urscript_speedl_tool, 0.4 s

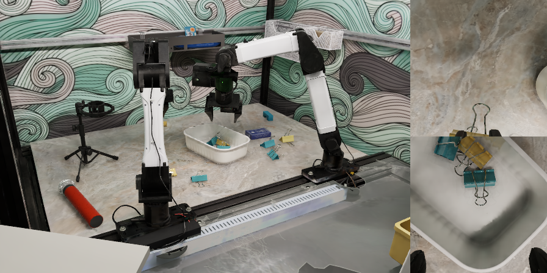R 65 449 1203, 3 92 40, 99 3 -12, 73. L -162 456 1263, -4 93 36, 99 -1 13, 19. Camera 603, 0 39 92, 100 0 0

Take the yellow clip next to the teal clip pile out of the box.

speedl(in_tool([0.000, 0.000, 0.001, 0.00, 0.00, 0.00]), a=5) # right
rq_move(53) # right
speedl(in_tool([0.000, 0.003, 0.002, 0.00, 0.01, 0.00]), a=5) # left
rq_move(255) # left
